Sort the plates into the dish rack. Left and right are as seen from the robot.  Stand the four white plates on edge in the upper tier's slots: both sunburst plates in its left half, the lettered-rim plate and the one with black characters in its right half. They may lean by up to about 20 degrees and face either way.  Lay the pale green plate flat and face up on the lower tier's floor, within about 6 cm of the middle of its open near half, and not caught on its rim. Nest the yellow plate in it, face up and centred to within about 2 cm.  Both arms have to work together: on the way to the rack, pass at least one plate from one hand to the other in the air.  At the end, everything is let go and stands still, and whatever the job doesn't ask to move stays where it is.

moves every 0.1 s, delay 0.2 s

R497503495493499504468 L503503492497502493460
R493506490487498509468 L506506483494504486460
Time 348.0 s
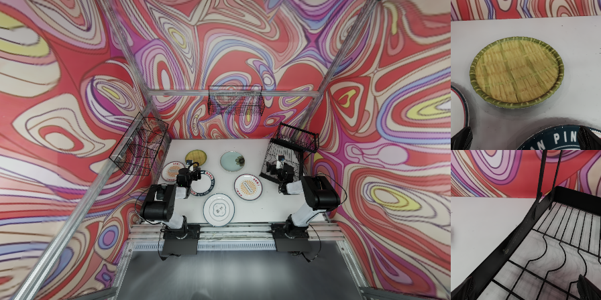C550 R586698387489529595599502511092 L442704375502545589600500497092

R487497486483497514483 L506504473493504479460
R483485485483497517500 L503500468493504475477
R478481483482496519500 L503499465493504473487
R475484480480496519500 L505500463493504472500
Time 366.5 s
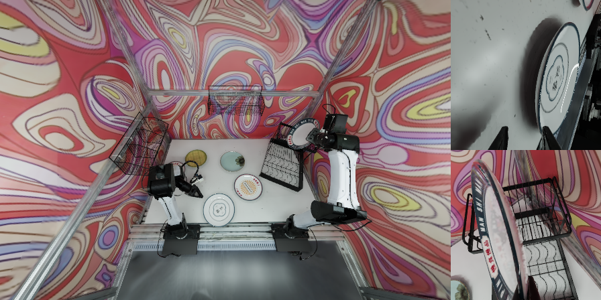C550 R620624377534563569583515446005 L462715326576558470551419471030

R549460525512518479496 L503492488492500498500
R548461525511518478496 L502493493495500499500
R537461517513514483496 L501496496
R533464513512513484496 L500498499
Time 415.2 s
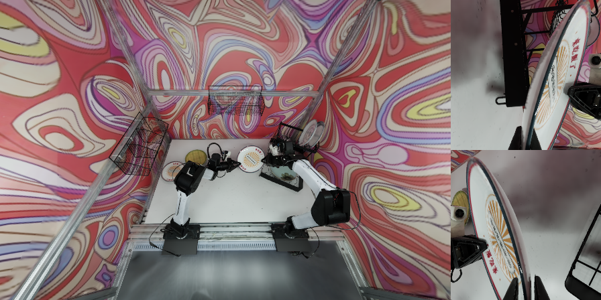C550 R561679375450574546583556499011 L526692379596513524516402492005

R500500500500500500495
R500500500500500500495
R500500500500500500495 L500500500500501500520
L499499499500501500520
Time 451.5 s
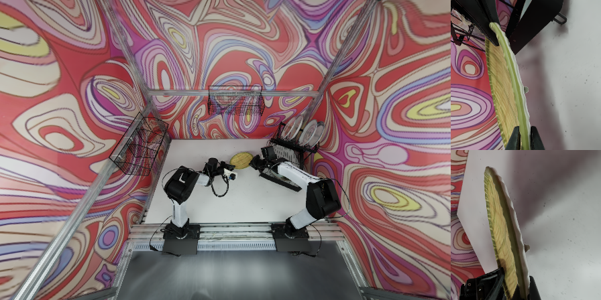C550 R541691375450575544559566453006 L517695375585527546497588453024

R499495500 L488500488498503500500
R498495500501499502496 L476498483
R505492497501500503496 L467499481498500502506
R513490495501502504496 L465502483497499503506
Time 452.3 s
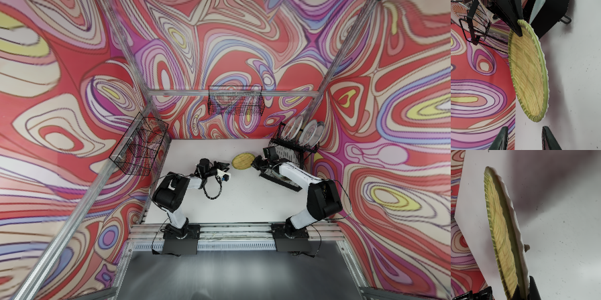C550 R548689374452574546556567451006 L504687369584524549499590457030

R532480485504505509496 L474518486491496507500
R531483483504505509496 L477519487491496506500
R531484483504505509496 L482521488491497506500
R530484483504505509496 L485522489491498505500
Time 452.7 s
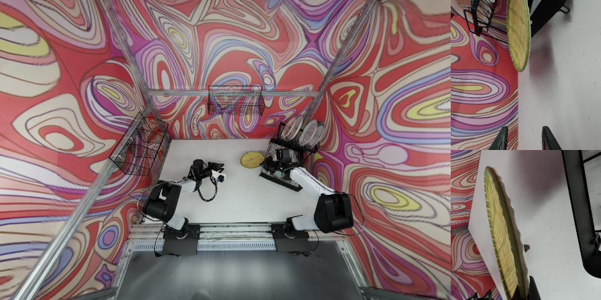C550 R561684371453570554547572449006 L496684367580526554499591458030

R530485484505505509496 L488523491491498505500
R530485484505505510496 L490523492491498504500
R530487484504506509496 L492523492492499504500
R530488485504506509496 L492522493492499504500
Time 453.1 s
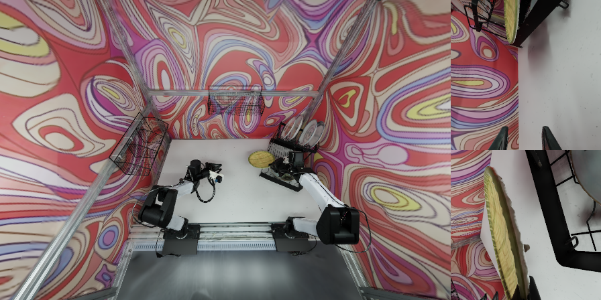C550 R574680368455565562538576447006 L493683365579528555498590457030

R529491485504506509496 L493522494492499503500
R529494484503506509496 L494521494492499503500
R531497485503507508496 L495521494492499503500
R531498486503508507496 L496521494492499503500
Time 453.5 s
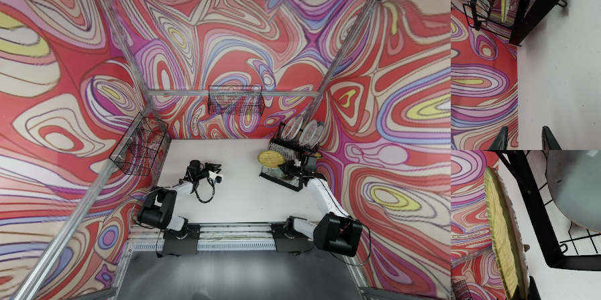C550 R588678365461561568526579444006 L493684365578528555498590457030

R532502491502509506496 L496518495493499502500
R531504495501508505496 L497513497495499502500
R520503498501505504496 L498508499497499501500
R515507504500503504496 L499505500
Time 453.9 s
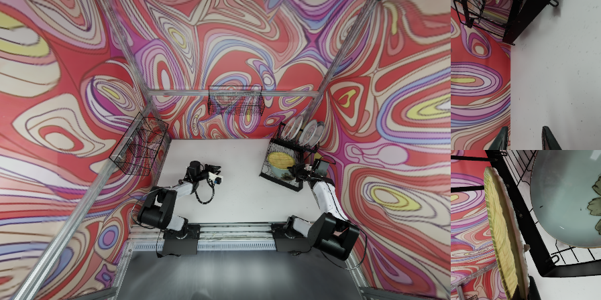C550 R603679362470561573514579440006 L492688363578533554497588452030

R512506508501502503496 L500503501
R511504509501502503496 L500502501
R511502510503502501496 L500502501
R509499510504502500496
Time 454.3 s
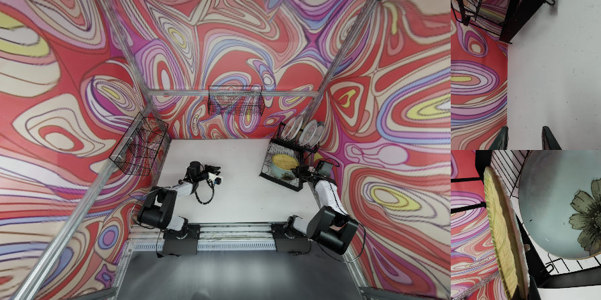C550 R607685363471564571510576435005 L491688363577533554496587451030

R508499510504502500496
R507498508504501500496
R505499507504501501496
R504500506504501501496
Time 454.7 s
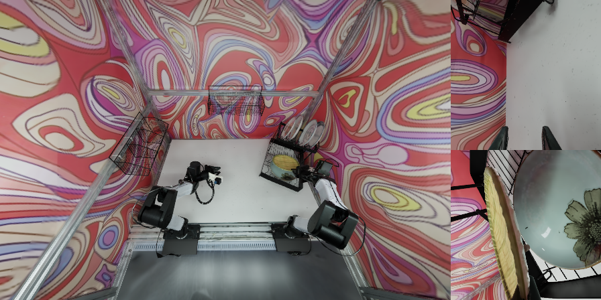C550 R609687364472565571510575435005 L491689363577534554496587451030

R503500505504501501496
R502502503503501502496
R501504502502501502496
R500505500501501503496
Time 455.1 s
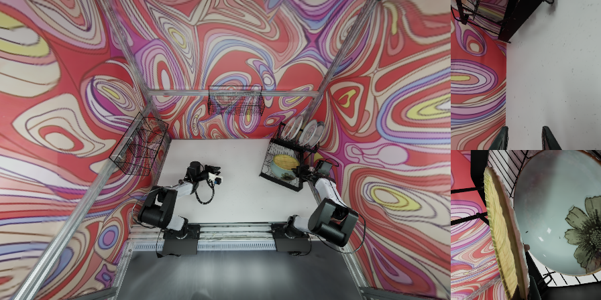C550 R609687366473564572510576436005 L491689363577534554496587451030

R499505500501501503496
R499503500502501503496
R499502500502501503496
R499502500502501503496
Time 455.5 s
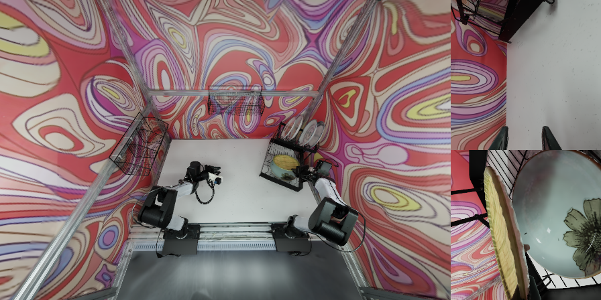C550 R610688366473565571510575435005 L491689364577534554496587451030

R499501500502500503496
R499501500502500503496
R499500500502500503496
R498498501
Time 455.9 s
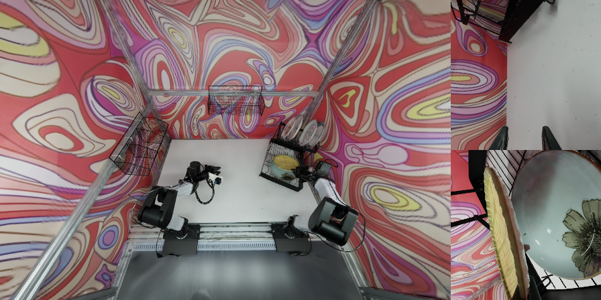C550 R610689365474565572509576435005 L491689364577534554496587451030

R497498501
R498498501
hold
hold
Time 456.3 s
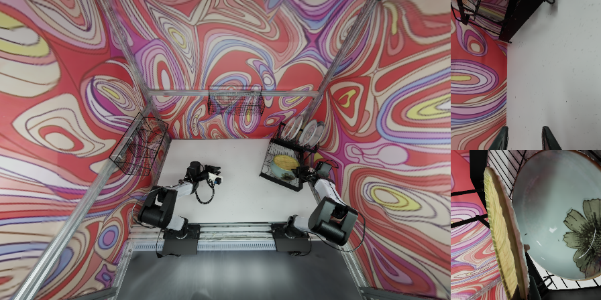C550 R610689366472563573507577436005 L491689364577534554497587451030

hold
hold
hold
R503508503501500498496
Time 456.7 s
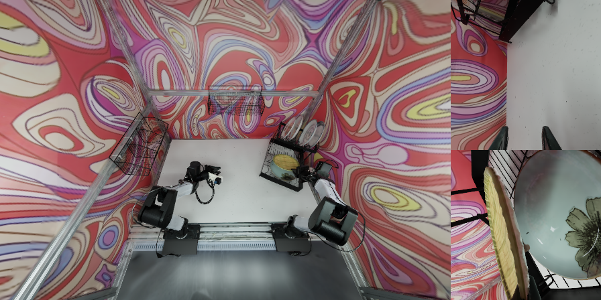C550 R609688366472562573507577437005 L491689364577534554497587451030

R506515507503501497496
R505523505502501498496
R504525504
R504519503
R504515503502501498496
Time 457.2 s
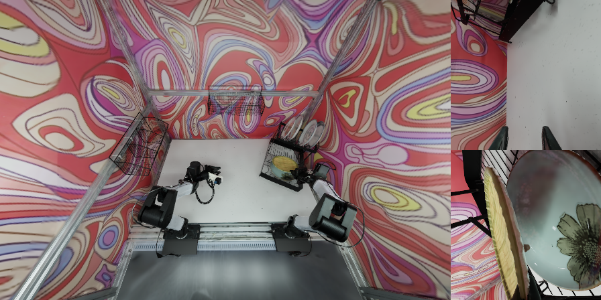C550 R609696366471563572507577436005 L491689364577534554497587451030

R504510504
R503508503
R502506502501500499496
R501505501
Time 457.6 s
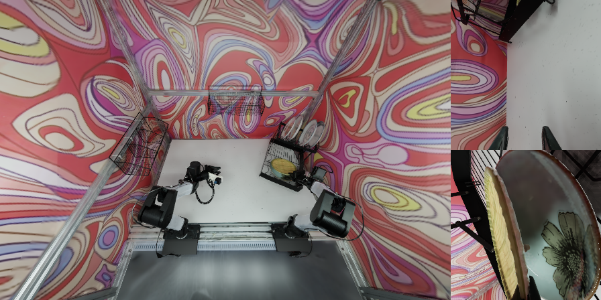C550 R610702366472563573507577436005 L491689364577534554497587451030

R501503501500500499520
R500502500499500500520
R499502496498499500515
R497503492497498501500
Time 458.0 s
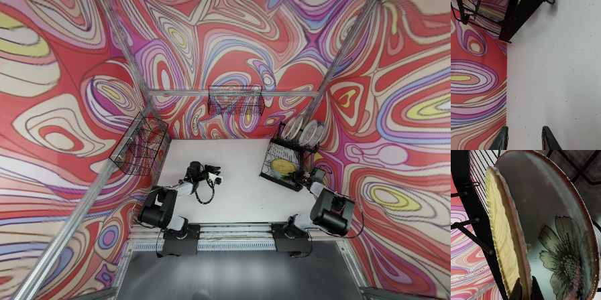C550 R610702366472562573507577437024 L491689364577534554497587451030

R498500487496498501500
R499496482496498501500
R499491478496498501500
R499486475497497500500
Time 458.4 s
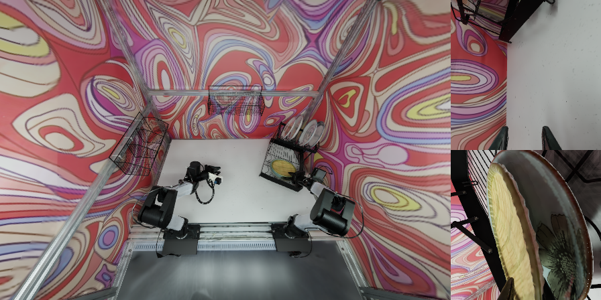C550 R610702363470563572506576436024 L491689364577534554497587451030

R500482472497497500500
R503478470497497500500
R509471475500499498516
R512468480501500497516
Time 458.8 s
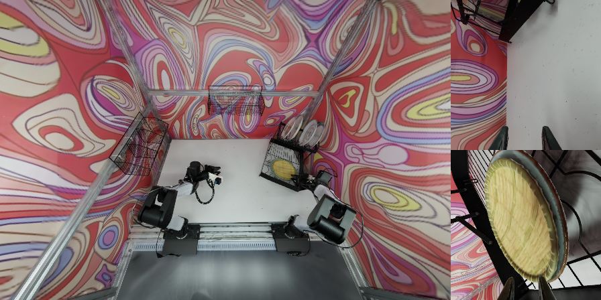C550 R613696356471562573506577436028 L491689364577534554497587451030

R505478486500499498508
R499489491
R494498493497498501500
R495500494497499501500
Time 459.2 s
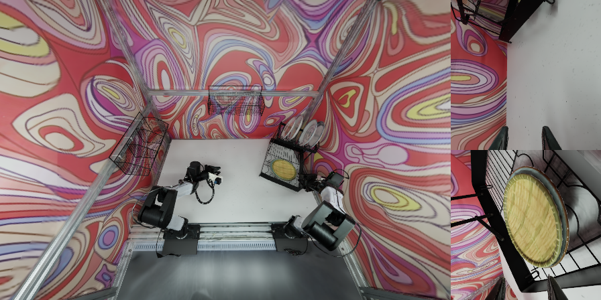C550 R617689353474561575507579439039 L491689364577534554497587451030

R496499495
R497499496
R498498497
R500498498
